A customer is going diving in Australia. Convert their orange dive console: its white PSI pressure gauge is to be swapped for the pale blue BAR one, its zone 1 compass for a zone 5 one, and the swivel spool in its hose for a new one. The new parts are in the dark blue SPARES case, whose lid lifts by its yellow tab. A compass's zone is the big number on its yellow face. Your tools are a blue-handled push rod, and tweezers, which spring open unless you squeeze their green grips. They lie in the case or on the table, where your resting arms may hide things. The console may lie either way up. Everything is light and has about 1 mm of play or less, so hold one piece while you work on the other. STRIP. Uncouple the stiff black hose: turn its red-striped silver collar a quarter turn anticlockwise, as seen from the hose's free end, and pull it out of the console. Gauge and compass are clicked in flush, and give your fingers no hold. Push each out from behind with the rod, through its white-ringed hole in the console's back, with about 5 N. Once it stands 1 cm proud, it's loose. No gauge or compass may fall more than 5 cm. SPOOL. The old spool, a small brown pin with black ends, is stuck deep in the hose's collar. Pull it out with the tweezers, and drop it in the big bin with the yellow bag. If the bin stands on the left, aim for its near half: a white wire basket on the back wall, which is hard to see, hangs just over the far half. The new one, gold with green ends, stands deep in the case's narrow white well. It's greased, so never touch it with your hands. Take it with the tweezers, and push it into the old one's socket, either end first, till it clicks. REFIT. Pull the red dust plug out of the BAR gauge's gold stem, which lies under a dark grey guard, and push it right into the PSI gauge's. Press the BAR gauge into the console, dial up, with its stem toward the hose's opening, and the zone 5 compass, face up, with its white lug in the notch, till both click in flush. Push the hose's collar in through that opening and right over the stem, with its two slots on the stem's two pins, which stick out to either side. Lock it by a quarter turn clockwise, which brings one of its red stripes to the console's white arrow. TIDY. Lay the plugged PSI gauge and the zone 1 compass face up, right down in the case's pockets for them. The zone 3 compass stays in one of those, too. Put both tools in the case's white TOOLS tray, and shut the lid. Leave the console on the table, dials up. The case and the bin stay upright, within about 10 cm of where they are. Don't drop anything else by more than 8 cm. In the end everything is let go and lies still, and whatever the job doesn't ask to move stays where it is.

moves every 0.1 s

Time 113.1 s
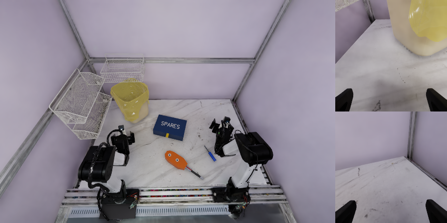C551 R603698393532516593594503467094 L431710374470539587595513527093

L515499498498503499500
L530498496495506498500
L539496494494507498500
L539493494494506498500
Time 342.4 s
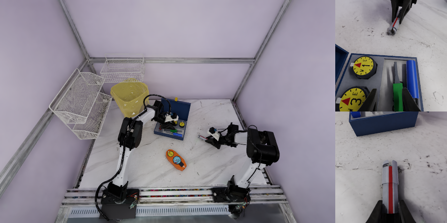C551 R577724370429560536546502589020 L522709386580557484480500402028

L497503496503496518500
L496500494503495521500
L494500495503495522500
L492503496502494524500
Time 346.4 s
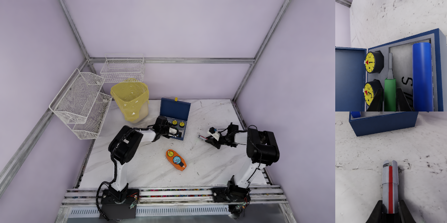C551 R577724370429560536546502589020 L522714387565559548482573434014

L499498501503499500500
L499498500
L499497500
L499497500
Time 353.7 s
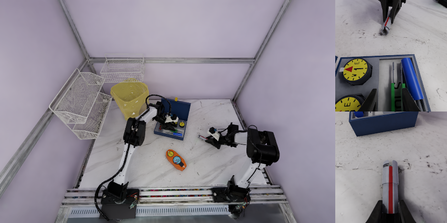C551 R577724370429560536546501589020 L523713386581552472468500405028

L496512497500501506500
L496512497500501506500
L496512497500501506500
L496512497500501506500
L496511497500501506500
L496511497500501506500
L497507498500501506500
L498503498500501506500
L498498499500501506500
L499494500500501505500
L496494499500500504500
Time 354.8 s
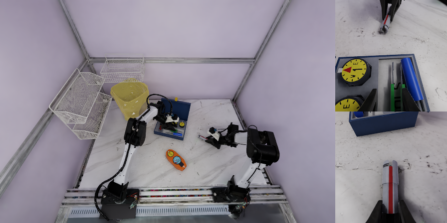C551 R577724370429560536546501589020 L524713386579555471467498406028

L493495498
L492495498
L490495497
L488495496
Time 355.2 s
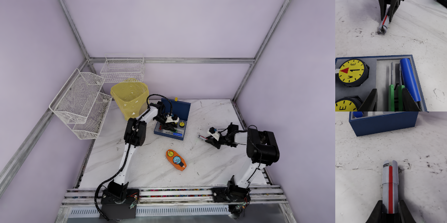C551 R577724370429560536546501589020 L523713385579554470467497406028

L488495498502500503500
L489495501503500502500
L492491503504500501500
L494488502
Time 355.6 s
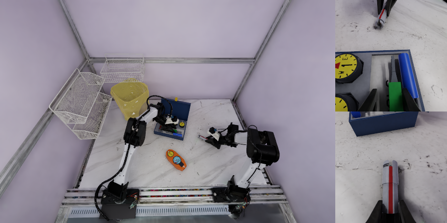C551 R577724370429560536546501589020 L522715384577557470466496406028

L495486501
L496484501
L496484501
L496484501
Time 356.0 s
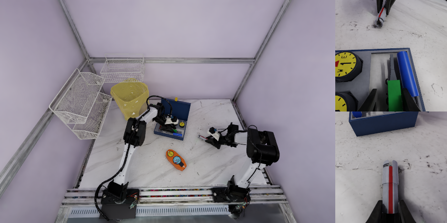C551 R577724370429560536546501589020 L521716384576557470466496406028

L498485501
L499486502
L501489503503500498500
L501493503
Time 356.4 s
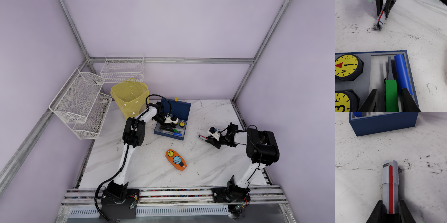C551 R577724370429560536546501589020 L521712383577557470466497406028

L501498503
L501500502
L501500502
L502500502
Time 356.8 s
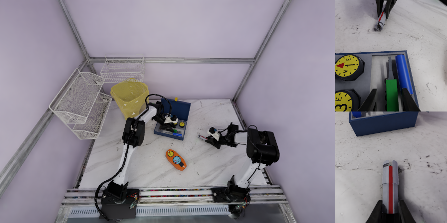C551 R577724370429560536546501589020 L521712384577557471466497406028

L502500502
L502500501
hold
hold
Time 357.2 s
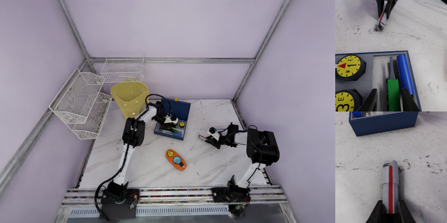C551 R577724370429560536546501589020 L521712384577557471466499406028

hold
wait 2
L500498499501499506500
L499495498503498512500
L498496498505496518500
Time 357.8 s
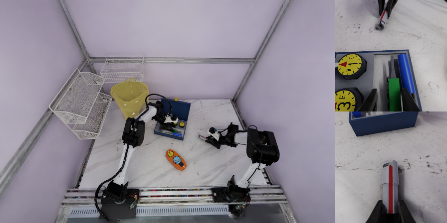C551 R577724370429560536546501589020 L520711384575560473468498405028

L497497498507496522500
L497501498508495524500
L495507500508495525500
L492510502508494526500
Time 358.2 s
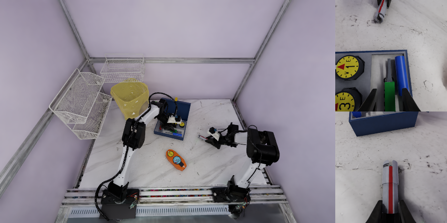C551 R577724370429560536546501589020 L521710382563574478470498405028

L490510503509493526500
L490510504507494520500
L491509505505496515500
L491511505503497510500
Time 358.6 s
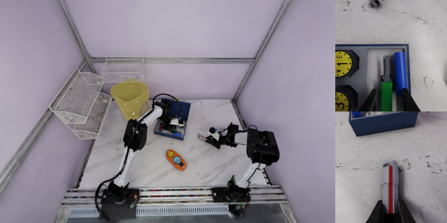C551 R577724370429560536546501589020 L521712382552584483472498404028

L492514505501498508500
L494512504501498507500
L495512504501498506500
L495511504501498506483
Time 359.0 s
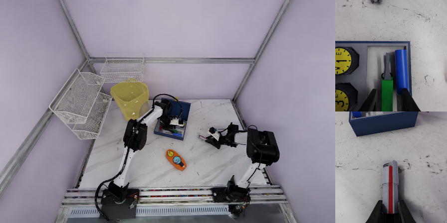C551 R577724370429560536546501589020 L520712382550585484473498404025

L495511503501499505483
L495511503501499505491
L496511503501499505500
L496510503501499505500
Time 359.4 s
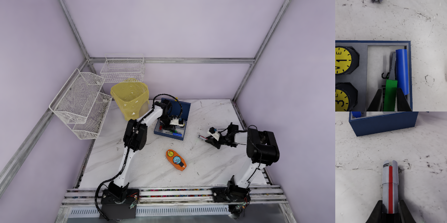C551 R577724370429560536546501589020 L520712382550585484473498404014

L496510503500499505500
L495509503500499504500
L496508502500499503500
L497504503507499500500
